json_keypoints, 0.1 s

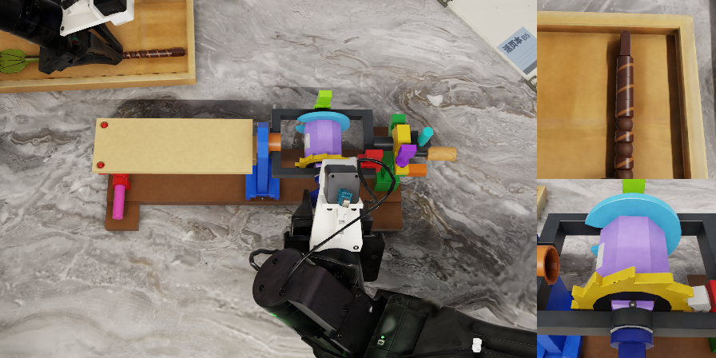R 255 -84 104, 90 3 -44, 2 -100 -3, 35. L 490 186 23, 4 -69 -72, -100 -7 1, 9. Camera -4 -6 834, 36 -2 -93, 1 -100 3
{"right": {"points": [147.4, -88.4, 156.6, 254.6, -56.9, 104.9, 255.8, -112.0, 103.3]}, "left": {"points": [485.0, 268.5, 110.2, 475.7, 184.6, 23.6, 504.5, 186.7, 23.4]}}

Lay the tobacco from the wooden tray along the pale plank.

{"right": {"points": [150.0, -87.6, 165.9, 254.6, -74.1, 107.8, 255.0, -94.1, 107.4]}, "left": {"points": [476.7, 270.8, 154.1, 474.6, 183.9, 70.8, 494.6, 185.4, 71.0]}}
